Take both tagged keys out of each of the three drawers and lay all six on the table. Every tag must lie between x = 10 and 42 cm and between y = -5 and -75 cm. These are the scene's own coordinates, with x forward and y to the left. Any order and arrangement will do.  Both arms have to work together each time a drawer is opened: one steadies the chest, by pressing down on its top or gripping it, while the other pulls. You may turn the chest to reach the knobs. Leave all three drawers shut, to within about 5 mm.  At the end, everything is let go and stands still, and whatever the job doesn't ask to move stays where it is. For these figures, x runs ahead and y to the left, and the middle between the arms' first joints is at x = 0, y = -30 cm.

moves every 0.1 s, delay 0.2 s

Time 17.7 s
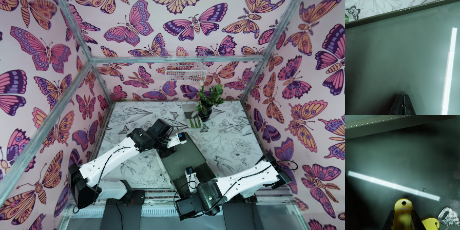C550 R524685284491595531596499528021 L505672333558581511520499402000

R499499502 L497505500
R499499502 L497505499
R499499501 L497505499
L497505499
L496505500
L496505500499499503500
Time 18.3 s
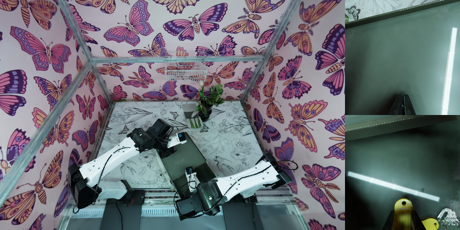C550 R524685285491594532596499528021 L505672333558581511520499402000

L497505499
R505483505501499502500 L497505499
R511467511502499502500 L497505499
R524456523503497509500 L497505499
R537454534505495514500 L497505499
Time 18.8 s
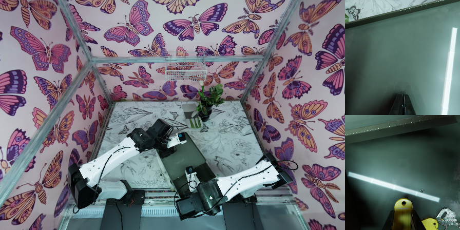C550 R524681286489594532596501529021 L505672333558581511520499402000

R552466541505490511500 L497505500
R557477543505485505500 L496505500499499502500
R552493541504481495500 L496505500499499503500
R545504536503477488500 L497505499
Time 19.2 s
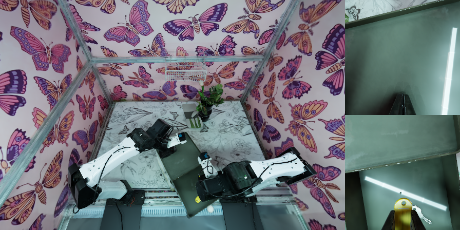C550 R540665301468588535592520533021 L505672333558581511520499402000

R535512530502475485500 L497505499
R527516525501473486500 L497505499
R518526527500476489500 L497505499
R510533531501479493500 L497505499
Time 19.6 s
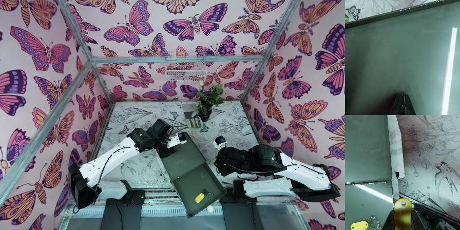C550 R557666315477590537591507541021 L505672333558581511520499402000

R495549529501484498500 L496505500
R483559527501487503500 L496505500499499503500
R474566523501489506500 L497505499
R472565523502492508500 L497505499
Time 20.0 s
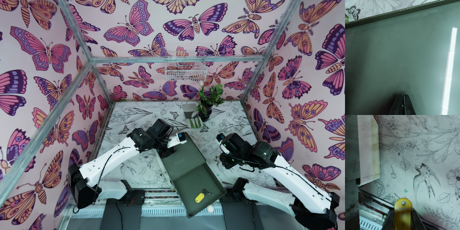C550 R564684322485593533588498547021 L505672333558581511520499402000

R472560522503494508500 L497505499
R473557522503495508500 L496505500
R476550519502496508500 L497505499
R479546516502497507500 L497505499
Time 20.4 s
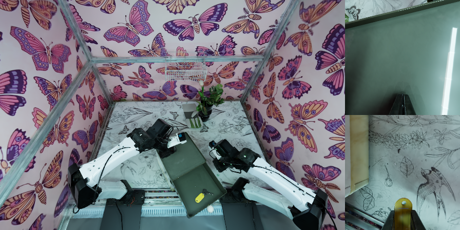C550 R562704326485594531587497550021 L505672333558581511520499402000

R481537511502497507500 L497505499
R484531507501497507500 L497505499499499503500
R486523504500498507500 L497505499499499503500
R489519501499498506500 L496505500499499503500
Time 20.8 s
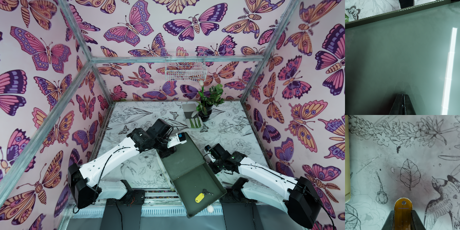C550 R561719328487595528586497551020 L505672333558581511520499402000

R490512500499498505515 L496505500499499502500
R492508498498498505515 L497505499
R492505498498499505510 L497505499
R492505497498499504500 L497505499
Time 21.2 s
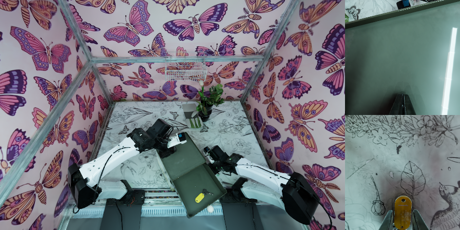C550 R560722328486595529586497551034 L505672333558581511520499402000

R493505496498498504500 L497505499
R493505496497499504500 L497505499
R493505495497499504500 L497505499
R493504496498499504500 L497505499499499503500
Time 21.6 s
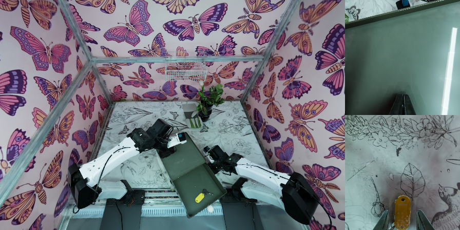C550 R560722328486595529586497551035 L505672333558581511520499402000

R495503497499499503500 L497505499499499503500
R497501499 L497505499499499503500
R498500500 L497505500
L496505500
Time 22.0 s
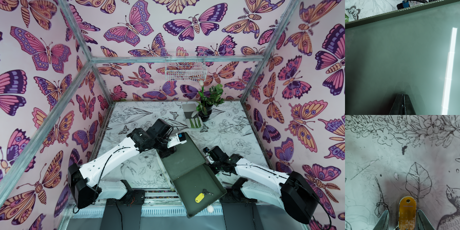C550 R559724328482595527585501552035 L505672333558581511520499402000

L496505499
L497505499
L497505499
R508486491496499496500 L497505499
R515472482492498493500 L496505500
R516450478493496494500 L496505500
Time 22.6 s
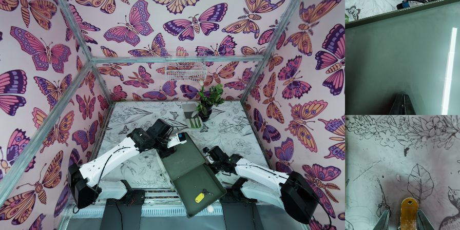C550 R559723327482595527585501552035 L505672333558581511520499402000

R515436476494493496500 L497505499
R517430471494491496500 L497505499
R519429467494489496500 L497505499
R519429466494488496500 L496505500
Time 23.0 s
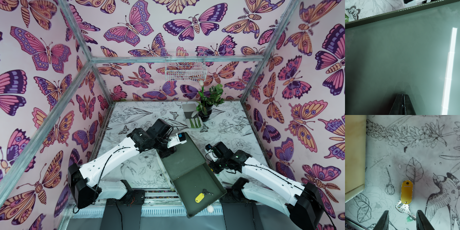C550 R561701324481595526583502556035 L505672333558581511520499402000

R518428466495488497500 L496505500499499502500
R504435461497478499500 L497505499
R491442456498469501500 L497505499
R477459449499458503500 L497505499499499503500
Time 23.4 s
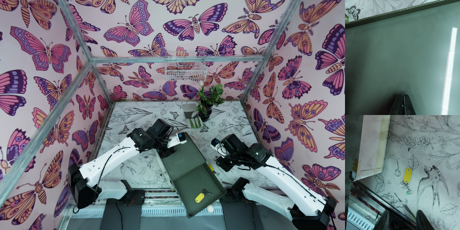C550 R561676317473593526573503568035 L505672333558581511520499402000

R469470449500454504500 L497505499
R465482450501450505500 L497505499
R463485452502448506500 L496505500
R463494457503448508500 L496505500
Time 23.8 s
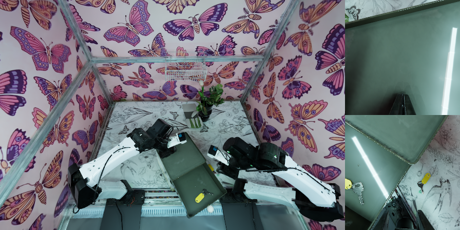C550 R552667302461591511536505593035 L505672333558581511520499402000

R461499460504447511500 L497505499
R462506463504447512500 L497505499
R464513464504446512500 L497505499
R465519466503449511500 L497505500
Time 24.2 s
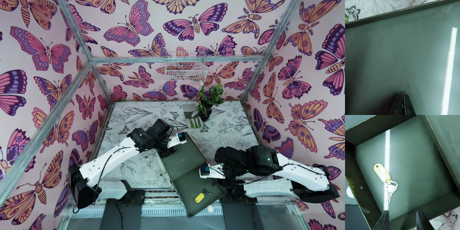C550 R541669289456589488479503598035 L505672333558581511520499402000

R466523468502452511500 L496505500499499503500
R478528477501467507500 L497505499
R490531486500482503500 L497505499
R498518493499491503500 L497505499
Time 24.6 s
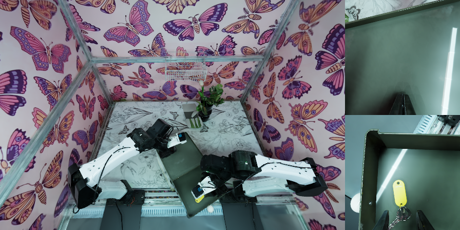C550 R533680282464589472442502582035 L505672333558581511520499402000

R498505495499495504500 L496505500499499502500
R496495496499496505500 L496505500499499502500
R497494496499497504500 L497505499
R499496497499497502500 L497505499
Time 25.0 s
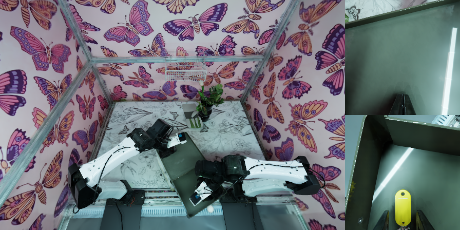C550 R532684281464589471439501579035 L505672333558581511520499402000

R500496497499497502500 L497505499
R501497497 L497505499499499503500
R501497498 L497505499499499503500
R500498499 L497505499
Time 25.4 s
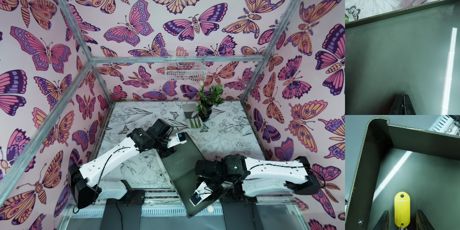C550 R532684280463588470438501578035 L505672333558581511520499402000

L497505499
L496505500
L496505500499499502500
L496505499499499503500
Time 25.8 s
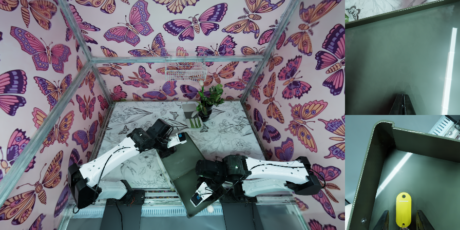C550 R532683280462587469436500577035 L505672333558581511520499402000

R496504498 L497505499
R493508496499500501500 L497505499
R496514497 L497505499
R502521499499501498500 L497505499
R503516500 L496505500499499503500
R501507501 L496505500
R500504501500501500495 L497505499
